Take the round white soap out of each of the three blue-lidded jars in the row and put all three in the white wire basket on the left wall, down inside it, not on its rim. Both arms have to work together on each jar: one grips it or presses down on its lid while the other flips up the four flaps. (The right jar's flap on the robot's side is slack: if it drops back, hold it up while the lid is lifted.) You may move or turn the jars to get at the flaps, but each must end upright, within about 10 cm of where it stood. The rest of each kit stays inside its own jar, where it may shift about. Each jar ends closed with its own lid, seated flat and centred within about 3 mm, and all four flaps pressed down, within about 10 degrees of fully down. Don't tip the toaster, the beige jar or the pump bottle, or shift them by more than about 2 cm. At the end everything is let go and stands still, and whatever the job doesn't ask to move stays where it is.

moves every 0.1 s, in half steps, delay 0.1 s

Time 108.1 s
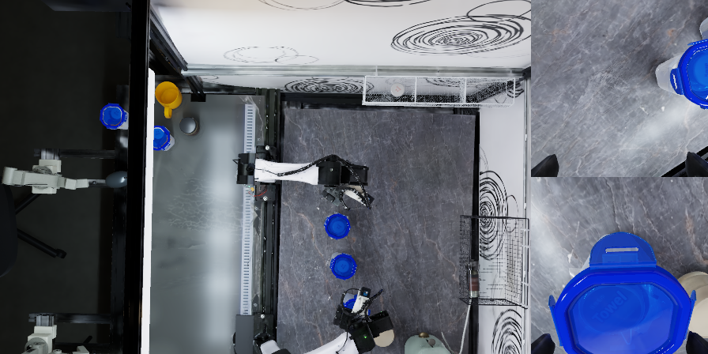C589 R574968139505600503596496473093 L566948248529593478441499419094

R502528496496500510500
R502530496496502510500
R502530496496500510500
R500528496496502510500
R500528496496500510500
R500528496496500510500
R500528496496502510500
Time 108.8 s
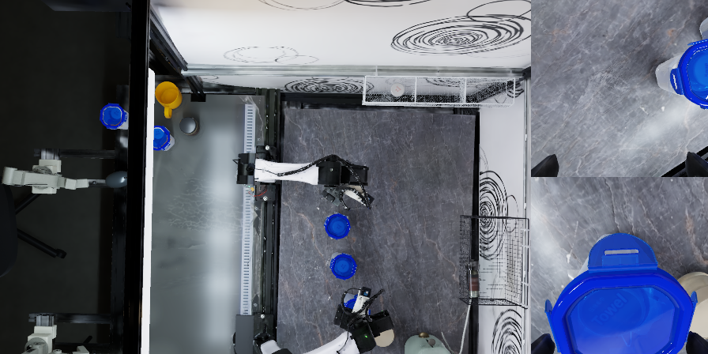C589 R575968139505600502596496473093 L566948248529593478441499419094

R496528496498500510500
R490526498498500512500
R486524498498500512500
R486524498498500512500
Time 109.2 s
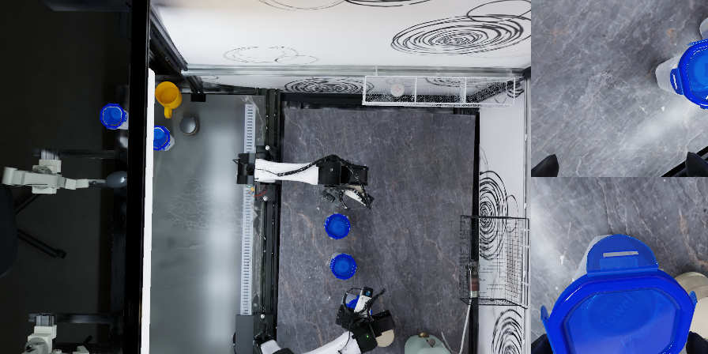C589 R576969139506600502596495472093 L566948248529593478441499419094

R486524498498500512500
R484524498498500512500
R484524498498500512500
R484524498498500512500
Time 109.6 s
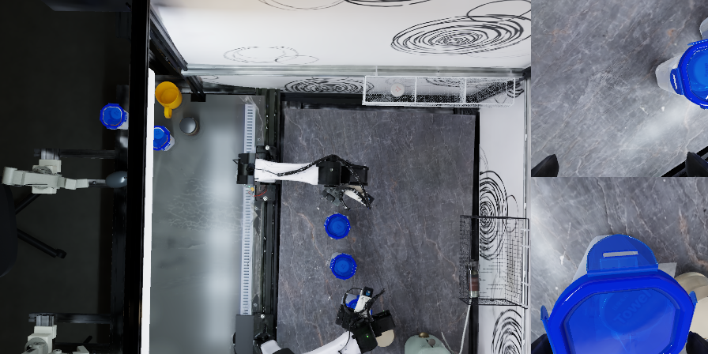C589 R576969139506600502596495472093 L566948248529593478441499419094

R484524498498500512500
R484522498498500512500
R484520498498500510500
R484518498498500510500
R484514498500500510500
R486512496500500508500
R484508496500500508500
R484506498500500506500
R484504498
R484500498502500504500
R484496496
R484492496502500502500
R482486496504500500500
R482480496504500498500
R482476496504500496500
R486472496504500494500
R490470496504500492500
R494470498504500492500
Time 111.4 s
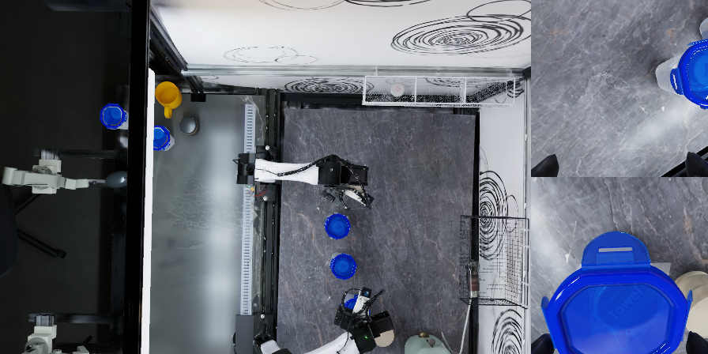C589 R575968139505600503596496472094 L566948248529593478441499419094

R494472498504500492500
R496476498504500492500
R496476500504500492500
R496476500504500492500
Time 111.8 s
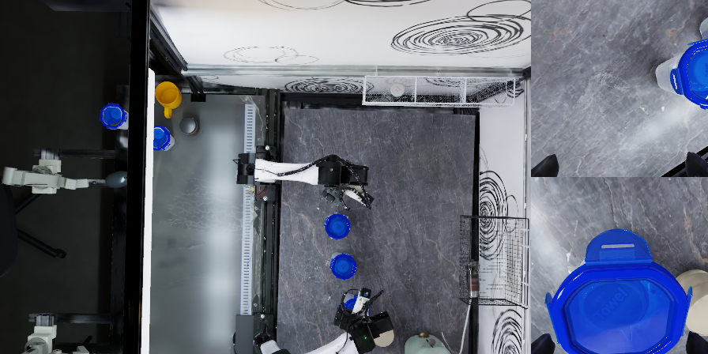C589 R574967138506600503596495472094 L566948248529593478441499419094

R496476498504500492500
R498480498504500494500
R498490500
hold
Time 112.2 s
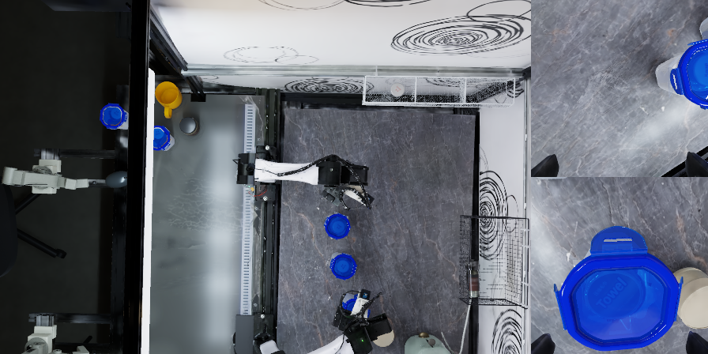C589 R574964138509599505596492472094 L566948248529593478441499419094

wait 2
R502504500
R502508500
R502514500498500504500
R502518500496500506500
R504520502496500506500
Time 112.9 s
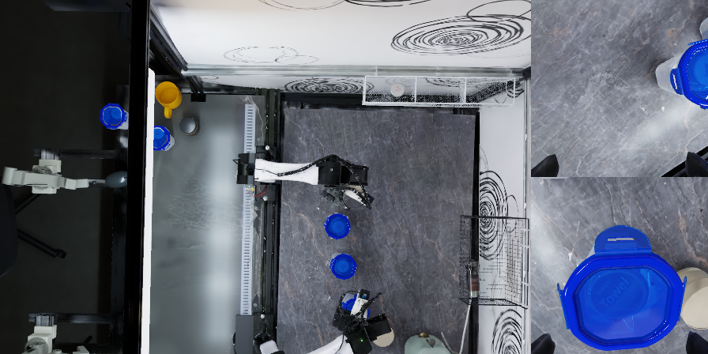C589 R573965138509600505596493472094 L566948248529593478441499419094

R506524502496500506500
R506524502496500506500
R506522502496500506500
R506522502496500506500
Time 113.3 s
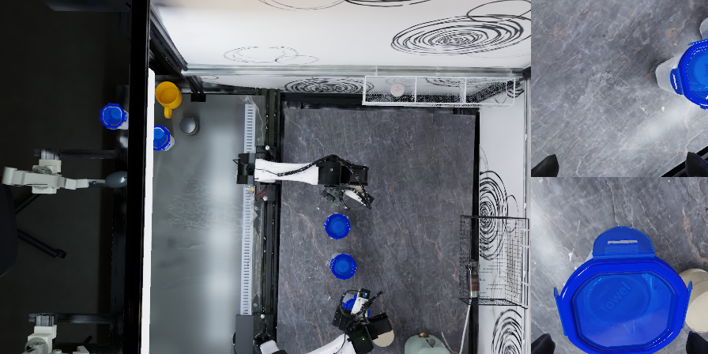C589 R574966138507600504596495472094 L566948248529593478441499419094

R506524500496500506500
R506522502496500506500
R506522500496500506500
R504524500496500506500
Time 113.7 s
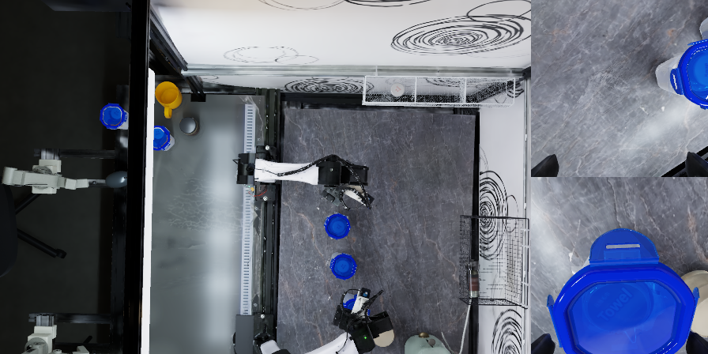C589 R574968138505600503596496472094 L566948248529593478441499419094

R504526502496500508500
R504528502496500508500
R504530500496500510500
R502528502496500510500
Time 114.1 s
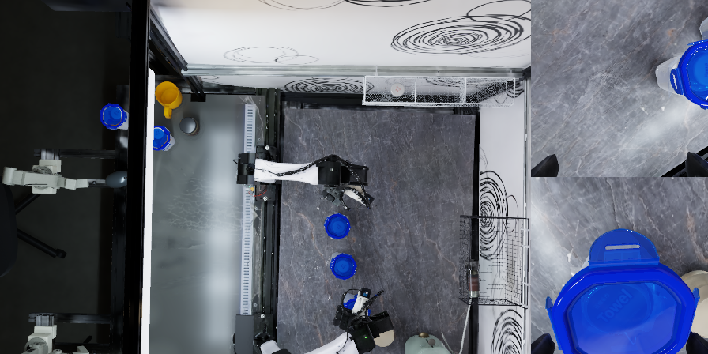C589 R574968138505600503596496472094 L566948248529593478441499419094

R500528500496500510500
R496528502496500510500
R496528502496498510500
R496528502496498510500
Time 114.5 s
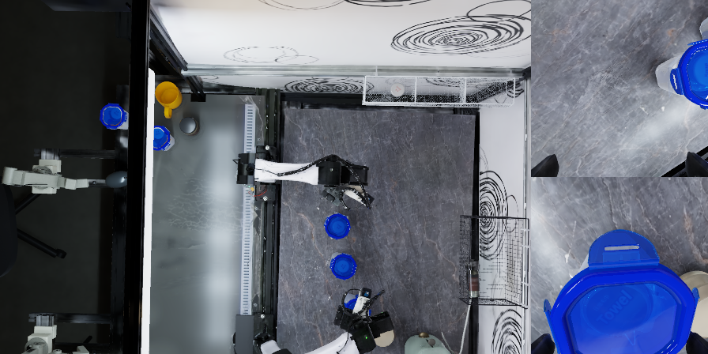C589 R575968138506600503596495472094 L566948248529593478441499419094

R494526500496500512500
R490526500496500512500
R488524502496500514500
R486524502496498514500
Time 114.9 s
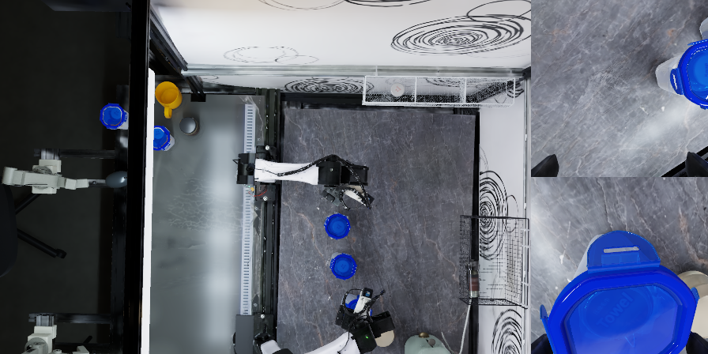C589 R576969138507600502596494472094 L566948248529593478441499419094

R486524500496500514500
R486524500498500514500
R486524500498500514500
R486524500498500514500
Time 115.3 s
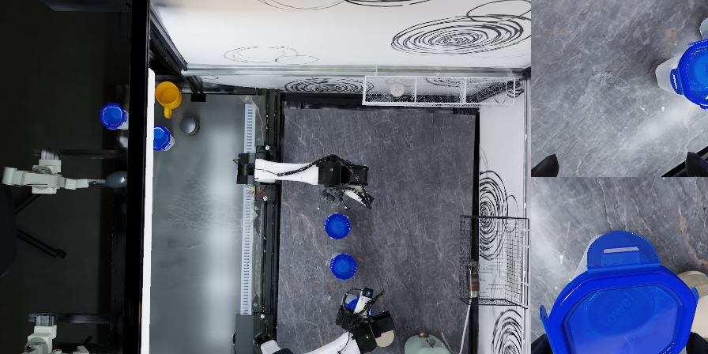C589 R576969138506600502596494472094 L566948248529593478441499419094

R484524500498498512500
R484522500498500512500
R484520500498500512500
R484518500498500512500
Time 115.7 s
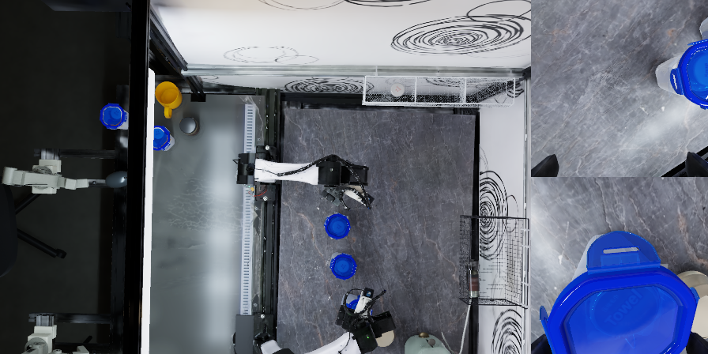C589 R577969138506600502596494471094 L566948248529593478441499419094

R484516498498500510500
R484512498498500510500
R484510498500500508500
R482508498500500508500
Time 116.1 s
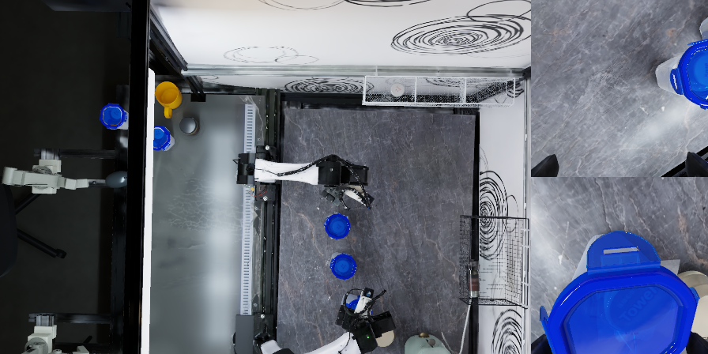C589 R577969138506600502596494471094 L566948248529593478441499419094

R482504498500500506500
R482502500
R482498500
R482494498502500504500
R482490498502500502500
R482484498502500500500
R482480498504500498500
R484474498504500496500
R486470498504500494500
R492470498504500492500
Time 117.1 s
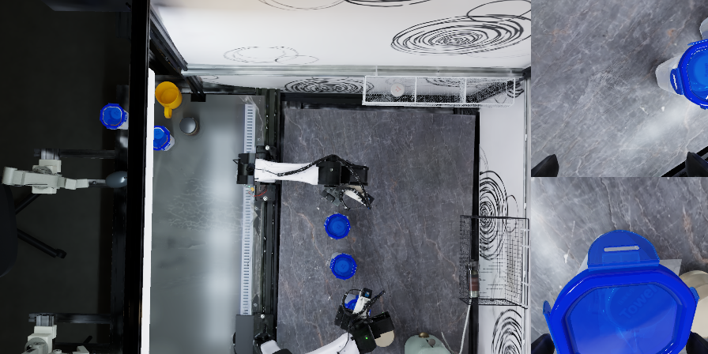C589 R574968138505600503596496471094 L566948248529593478441499419094

R496470498504500490500
R500470500504500488500
R502470500504500488500
R502472500502500488500
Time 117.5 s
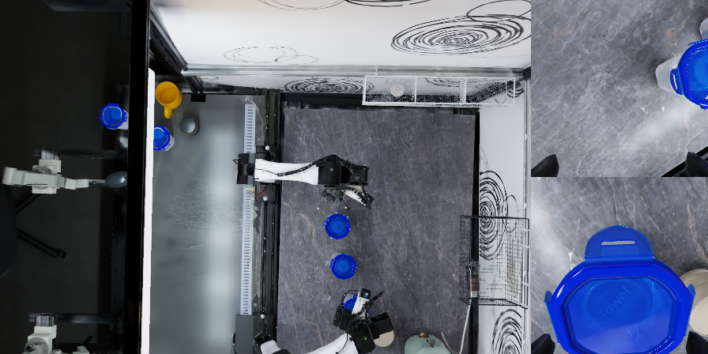C589 R574968138505600504596497471094 L566948248529593478441499419094

R502474500502500490500
R502474500502500490500
R504474500502500490500
R504476500502500490500
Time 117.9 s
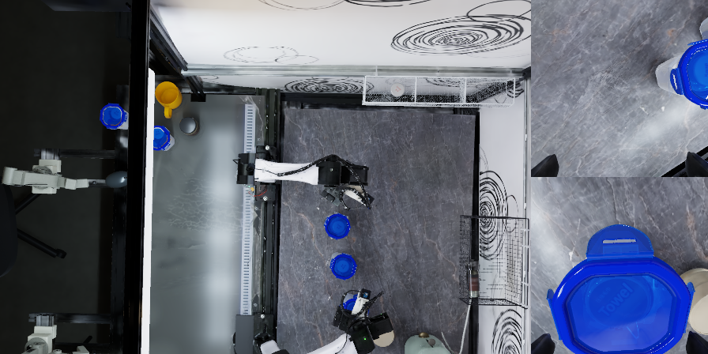C589 R573967138506600504596496471094 L566948248529593478441499419094

R504484500502500492500
R506492500
R506498500
R506500500
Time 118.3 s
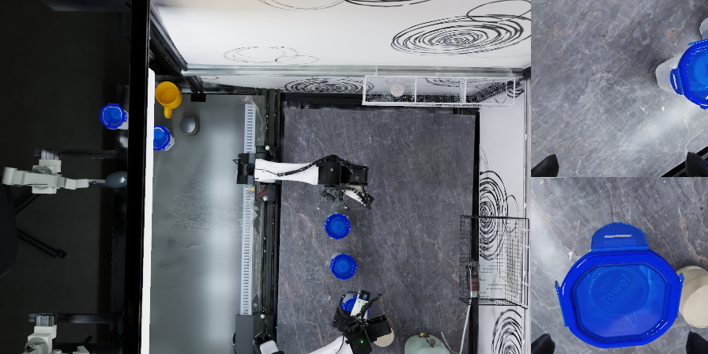C589 R573964138508600505596493471094 L566948248529593478441499419094

R506500500
R504500500
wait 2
R502502504
R500504508498496500500
R500508510498496502500
R502514512498496504500
R502518508498498506500
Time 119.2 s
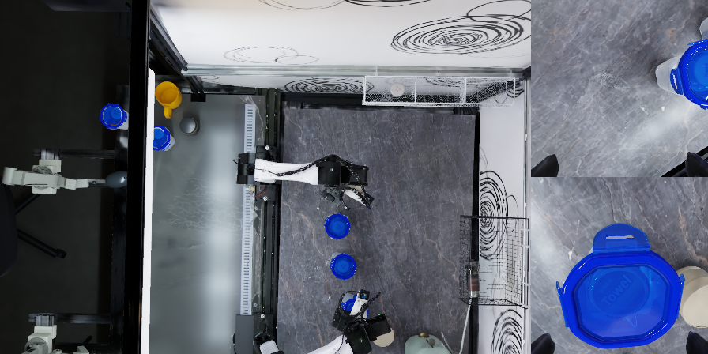C589 R573964138509600504596493472094 L566948248529593478441499419094

R504522506498498508500
R504522506498498508500
R504520506498498506500
R504520506498498506500
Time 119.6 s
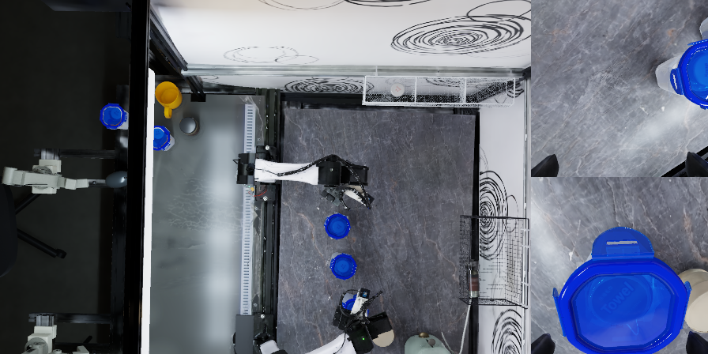C589 R573966139506600503596495473094 L566948248529593478441499419094

R502520506498498506500
R502520506498498506500
R502520506498498508500
R502520504498498506500
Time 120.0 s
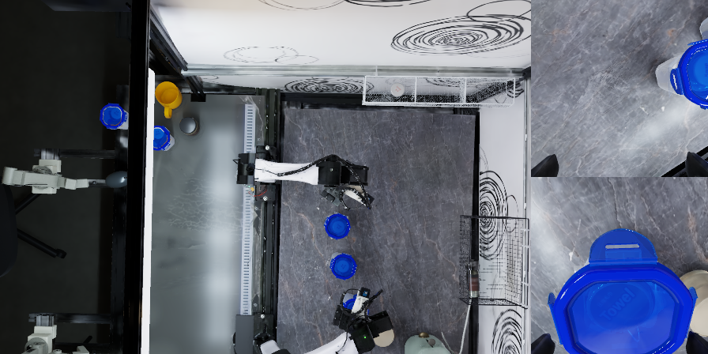C589 R574968139505600503596496473094 L566948248529593478441499419094

R502518506498498506500
R500518506
R500518504
R500516506
R500516506
R500516506
